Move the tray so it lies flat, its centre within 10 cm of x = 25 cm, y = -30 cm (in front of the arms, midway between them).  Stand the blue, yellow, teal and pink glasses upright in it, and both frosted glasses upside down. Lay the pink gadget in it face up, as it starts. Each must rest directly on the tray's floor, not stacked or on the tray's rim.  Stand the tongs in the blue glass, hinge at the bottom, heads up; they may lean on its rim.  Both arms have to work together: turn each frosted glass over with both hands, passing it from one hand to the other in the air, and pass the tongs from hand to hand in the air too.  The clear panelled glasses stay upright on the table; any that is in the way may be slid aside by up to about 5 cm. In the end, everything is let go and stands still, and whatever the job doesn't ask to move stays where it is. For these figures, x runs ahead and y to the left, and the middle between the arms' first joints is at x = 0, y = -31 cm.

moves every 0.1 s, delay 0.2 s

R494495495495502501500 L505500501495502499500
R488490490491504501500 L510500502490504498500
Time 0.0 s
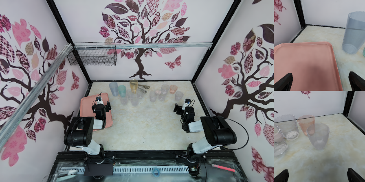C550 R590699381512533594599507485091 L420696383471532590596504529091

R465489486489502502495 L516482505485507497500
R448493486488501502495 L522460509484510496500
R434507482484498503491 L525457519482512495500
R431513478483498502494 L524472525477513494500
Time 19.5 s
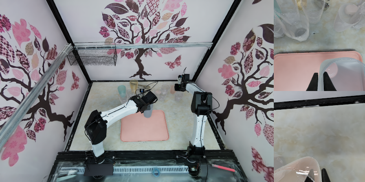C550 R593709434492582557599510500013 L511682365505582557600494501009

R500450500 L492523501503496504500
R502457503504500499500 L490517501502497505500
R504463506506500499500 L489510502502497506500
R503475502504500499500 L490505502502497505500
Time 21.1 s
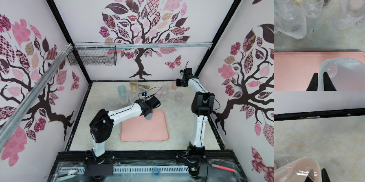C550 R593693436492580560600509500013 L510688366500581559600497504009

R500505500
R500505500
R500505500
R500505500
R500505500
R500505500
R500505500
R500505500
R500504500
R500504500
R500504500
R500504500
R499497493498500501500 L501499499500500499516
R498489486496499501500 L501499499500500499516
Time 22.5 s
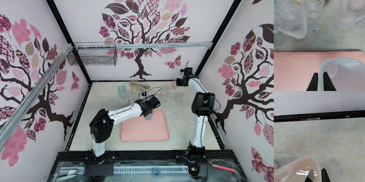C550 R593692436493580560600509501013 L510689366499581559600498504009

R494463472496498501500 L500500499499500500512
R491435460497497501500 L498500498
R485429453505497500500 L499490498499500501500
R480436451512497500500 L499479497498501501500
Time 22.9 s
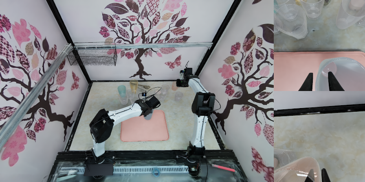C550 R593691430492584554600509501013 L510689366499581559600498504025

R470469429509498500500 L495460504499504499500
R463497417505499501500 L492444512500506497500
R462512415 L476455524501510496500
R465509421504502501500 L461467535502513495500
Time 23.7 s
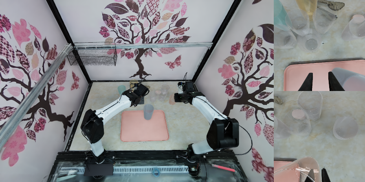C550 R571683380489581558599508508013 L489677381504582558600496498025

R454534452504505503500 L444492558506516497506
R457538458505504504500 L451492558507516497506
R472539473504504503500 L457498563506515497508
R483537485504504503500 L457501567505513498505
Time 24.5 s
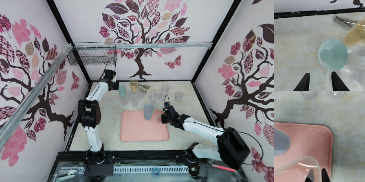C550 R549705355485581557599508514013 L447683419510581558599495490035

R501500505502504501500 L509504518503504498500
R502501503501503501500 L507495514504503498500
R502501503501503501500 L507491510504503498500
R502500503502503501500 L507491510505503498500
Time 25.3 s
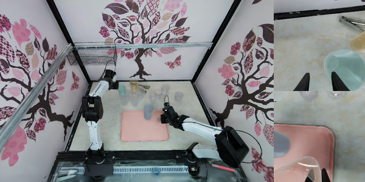C550 R549705356485580558599509513013 L447688424512582556599495487035

R502502500 L504499504
R501502499 L502500502
R501502499
R501503498
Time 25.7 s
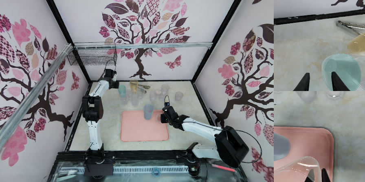C550 R549704356485579559599510511013 L448687425514580558599494485035

R501503498
R501502498
R501502499
hold
hold
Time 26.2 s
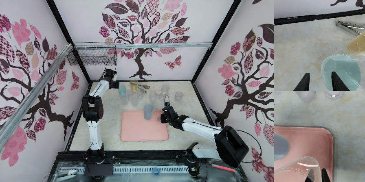C550 R549705356486580559599509511013 L448687425514580558599494485035

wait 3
R498502499492499501500 L502502502
R497503498484498502500 L504505505502500500500
R496503501481498502500 L507519506
R494499505482498503500 L511533505
R495502500489498501514 L510543501498500500500
R498505495494497499513 L507546498496499500500
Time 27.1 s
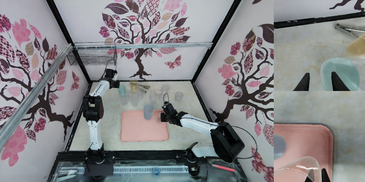C550 R549707358486586548599511508013 L450688427515578561598495483035

R500504491496497499510 L501533498497498500500
R501504491496498499500 L498520498498497500500
R503494491495498499500 L496508499499498500496
R503484490494498499500 L494504499
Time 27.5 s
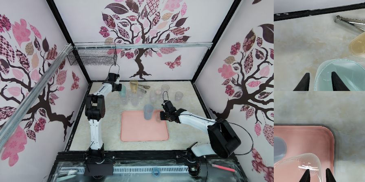C550 R549707359486588546599512508026 L453698427515580559598494482035

R503463492495496499500 L495505498498498500490
R500442496497495500500 L496505498498498500490
R512441519500496498500 L498505497498498500490
R527453537500497495500 L497505497498498500490
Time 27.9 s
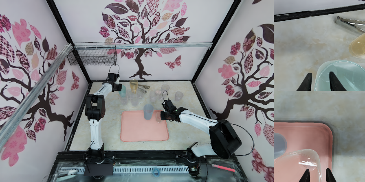C550 R549700358486589544599511508026 L453698428515579559598494482024

R542474550499499492500 L497504497498498500490
R545488554497499490500 L496504497498498500492
R547494561497499490506 L497505496497498500494
R548492569499499491506 L498506494496499500494
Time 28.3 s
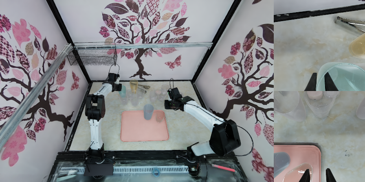C550 R561688376493587548600506503026 L453698428515579559598494482012

R552494575500500492507 L499497493496499500495
R553498575501501492500 L501489492495499500505
R541507559501501493500 L500479494497500500500
R529515543502501493500 L499469500
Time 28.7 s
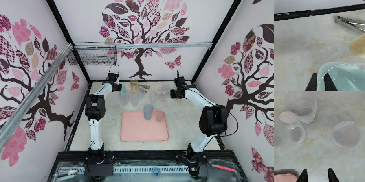C550 R579687402504587549600498496034 L452698426514581557598494484012

R512521521500500495500 L497475503502500500500
R502520512499499498500 L497483503
R499509508 L496494501
R498502505 L496495500
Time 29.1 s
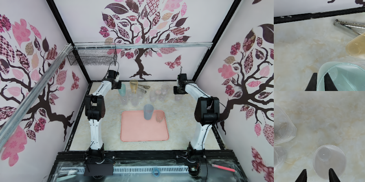C550 R587696411510587547599493492034 L452692427514581557599494484012

R498498503 L497494501
R498497502 L497494502
R498498502 L496493502
R498498502 L497493502
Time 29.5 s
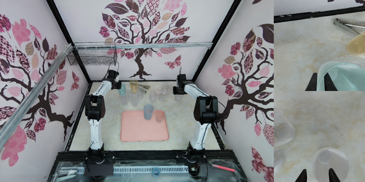C550 R587697412510587548599493493034 L452692427514581556599494484012

R498498502 L497493502
R498498501 L499494502
L500494502
L501495501
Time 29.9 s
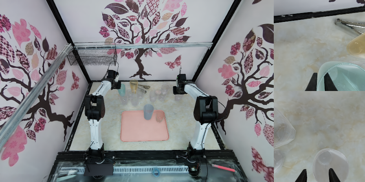C550 R587696413510587548599492493034 L451692427514581557599494485011

R499501498 L501495501
R499501498 L501496500
R499501498 L500497500
R499501498 L500497500
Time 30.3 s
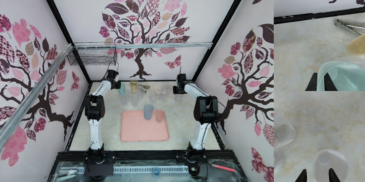C550 R587696413510587548600492494034 L451691427514581557599494484011

L500497500
L500497500
L500497500
L500497500
L500497500
L500497500
L500497500
L500497500
L500497500
L500497500
L500498500
R498502502 L491496495500502499500
R496505504502500500500 L483494490498504499500
R496519502500500500500 L463488483498505499500
R497533501 L448486476497505499500
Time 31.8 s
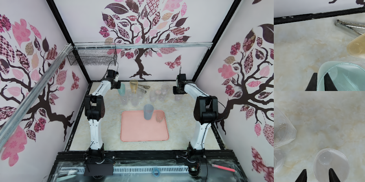C550 R586696412509587548600493494034 L449690427515580558598494483011

R501540499498501500500 L449490463497504500500
R504540499498501499500 L459495453498504500500
R504525504 L485501436497504500500
R505513507 L504501430498504499500
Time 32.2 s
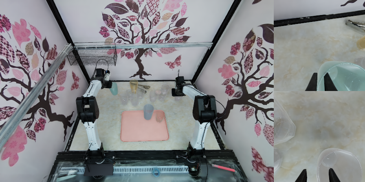C550 R585706411509589545600492495034 L429684419514580558599494485011

R504503509504501500500 L526501432499503499500
R505499509504501500500 L536501439500501499500
R504500507502501500495 L552508449499500500500
R504500505502501500495 L561515455498498499500
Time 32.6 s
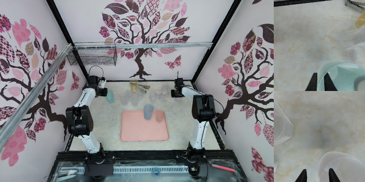C550 R585708413509588546600492495034 L432681395515581557598495482011

R504500505502501500490 L565521459496496499500
R504499505502501500490 L565523461496495499500
R503499505502501500490 L567521460496494500500
R503499505502501500490 L568520457496494500500
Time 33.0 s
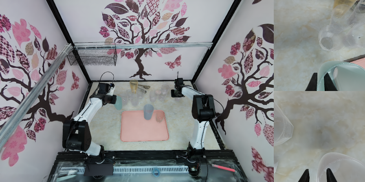C550 R585708413509588546600492495023 L455683379518581555597494477011

R503499504501501500490 L562516455496494501500
R502500503501501500492 L553514455495495502500
R502498497498500500494 L542521461496495502500
R501497490495500499495 L537530466497496502500
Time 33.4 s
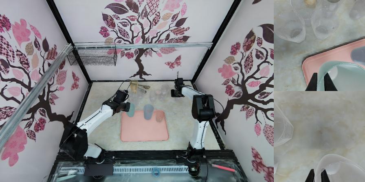C550 R585708413509588547600492495010 L481684365522581554596492472011

R501483490495500499495 L524538477497496503500
R500468492496500500495 L515541488499497502500
R499459495499500500505 L504539497498496503500
R498455496 L498536500498496505500
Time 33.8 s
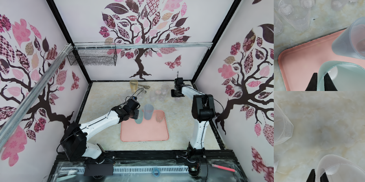C550 R585706413509589545600492495009 L493689355525582552595491469011

R499463498502501500500 L498524501498497504500
R500467501504501500500 L498517502498498504500
R501475500504501500500 L497515501498498504500
R501479497 L497516499497499504500
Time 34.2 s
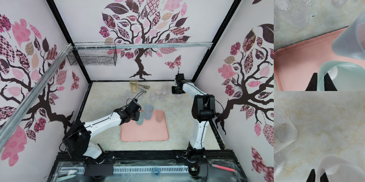C550 R585698415509588546600492495009 L493693355524581553595490471011

R501480497 L498516499497499504500
R500479497 L498516498497499504500
R501480497 L498516498497499504500
R500480497 L498516498497499504500
R501481497 L498515499497499504500
R501485499 L497511499498499503500
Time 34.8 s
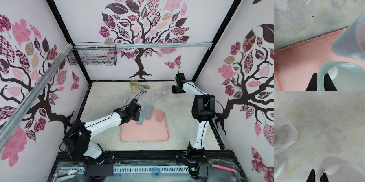C550 R585697415509588546600492495009 L493694355524582552595491471011

R501493499 L497506499
L497503499
R501505498 L498502499
R501505499 L498502499
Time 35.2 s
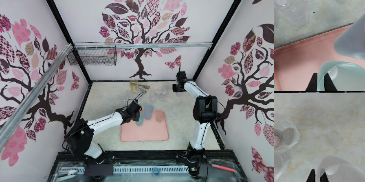C550 R585692415509587549600493495009 L493697355522583551596492472011

R501504499
R500504499
R500504499
R500504499
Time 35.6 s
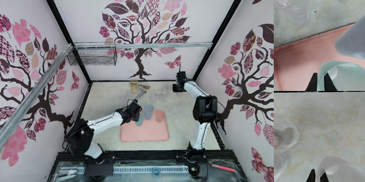C550 R585692415509587549600492494009 L492697355521584551596493472011

R500504499
R500504499
R500504499
R500504499
R500504499
R500504499
R500504499
R500503500
R500502500
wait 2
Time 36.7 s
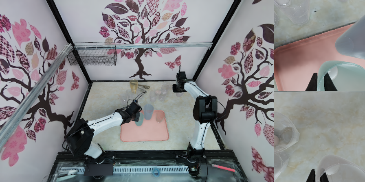C550 R585692414510587548600492494009 L492697355521584551596493472011

R493499497498499505500 L500499500500500500515
R486497493496498511500 L500499500500500500515
R478485489496498520500 L499500499500500501510
R471471488497498527500 L498501498
R467454489501498533500 L498491498499500502500
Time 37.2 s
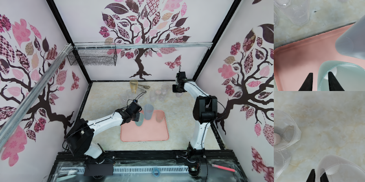C550 R583693412504589545600498495009 L492697355521583551596493472025

R464441490504499536500 L498481498
R455436483504499538500 L503466497498501499500
R447434479504498538500 L509451498499502495500
R437440475504497539500 L514448503496503478510
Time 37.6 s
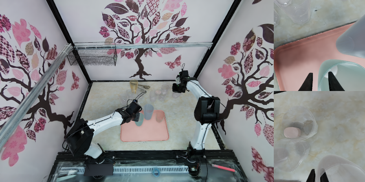C550 R575685409479587544596527493009 L492695355520584550596494473025

R432448472504496539500 L516453507493503463510
R430456470503495539500 L510463509489502456515
R432456474505494540500 L510468511489502454511
R438452478506495540500 L513468509489503454516
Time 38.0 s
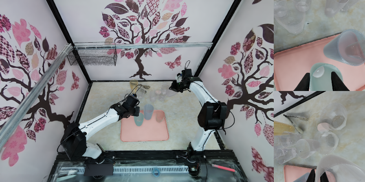C550 R559673400452575545582557493009 L494680359540577549591468475039

R442448479508496540500 L514462510491504453510
R442444478509496540500 L513454513494504452515
R442441477510495540500 L512448514495504451510
R444440475510495539500 L510445514496504452515
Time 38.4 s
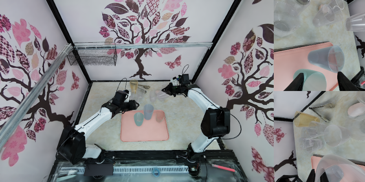C550 R543668392430555546558581491009 L494675365566560545571431486059

R446441474510495539500 L508444514497504452510
R453448474509496535500 L505452512496504455515
R459453476509497532500 L503461511496504458510
R468463480509497526500 L501474508495504465511
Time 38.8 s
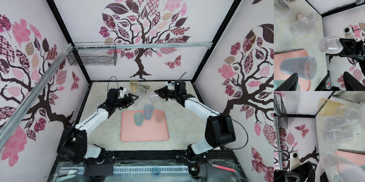C550 R526662383416529545529595491009 L494664371584529546535407494077

R474471484508498521500 L500480506496503471506
R483470491509499515500 L502487503498503480505
R489469497509499510500 L503494502499502488500
R495472501509500507500 L503495500500502493500
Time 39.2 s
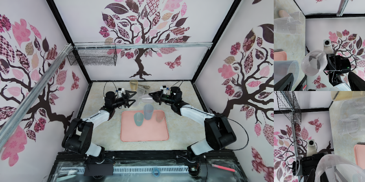C550 R517660377411513543510599490009 L494662374588508546507400504089

R497478501508499505500 L502496499501502496500
R497480501508499504500 L502497498502503498500
R497482500508499503500 L502499498501503499500
R497483500508499502500 L502501498
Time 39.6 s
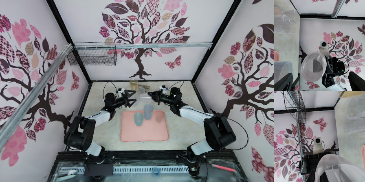C550 R516657377411509544506599492009 L494661375589503546501400505090

R497484500507499502500 L502502498
R497485500507499502500 L502502498
R497487500506499502500 L501500499
R498490500505499501500
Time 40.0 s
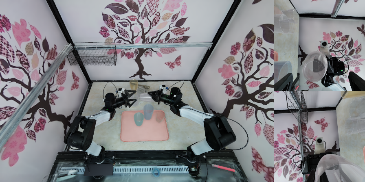C550 R516656377410507544505600494009 L495661374589503545501400505090

R499493500503499500500
R499496501
R500498501
hold
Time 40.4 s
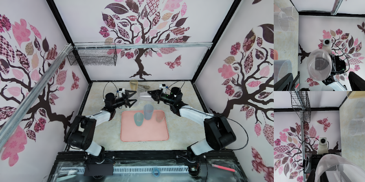C550 R516653377410504544504600499009 L495661374590502543501400504090

R500503500
R500503499
R500503499
R500503500
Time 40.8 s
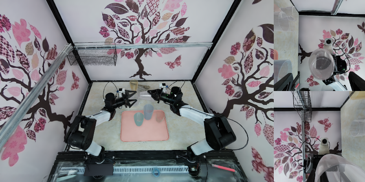C550 R516652377410504544504600500009 L495661374590502543501400504090

R500503499
R500502499
hold
hold
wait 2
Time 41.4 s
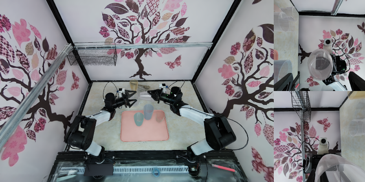C550 R516653377410505544505600498009 L495661374590502543501400504090

hold
L505497503501499500500
L510494506
L523490509502498500500
L533489509
L538493504
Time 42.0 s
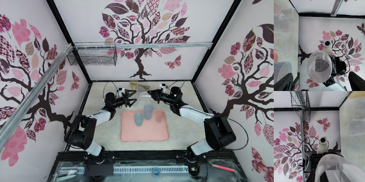C550 R516653377410505543505600498009 L496660376589502545500400503090

L535498502500500501500
L523504501
L515506499499500501500
L506507498499500501495
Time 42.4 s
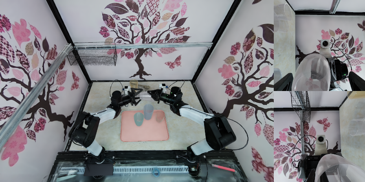C550 R516653377410505543505600498009 L508658376590502543501400502090

L502507496499500501495
L502506496499501501495
L502506496499501501495
L502505496499501501495
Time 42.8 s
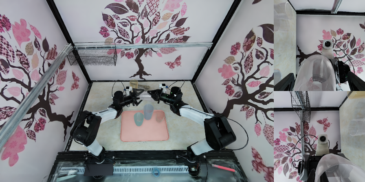C550 R516653377410505543505600498009 L508660377590502543501400503085

L502505495499501501495
L502505495499501501495
L502506496499501501495
L502505496499501500495
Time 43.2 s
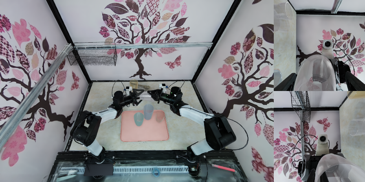C550 R516653377410505543505600498009 L508660376590502543501400503077

L501503497499501500495
L501502498500500500495
L500499499500500500495
L500499499500500500495
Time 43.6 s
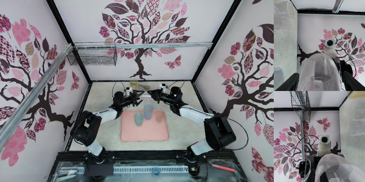C550 R516653377410505543505600498009 L509661376590503543502400504070

L500498500501500500495
L500498500501500500495
L500498500501500500495
L500498500500500500495
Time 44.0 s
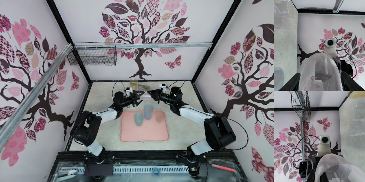C550 R516653377410505543505600498009 L509661375590504543502400504063

L500498500500500500495
L500498500500500500495
R500500500500500500517 L500499500500500500505
R500500500500500501517
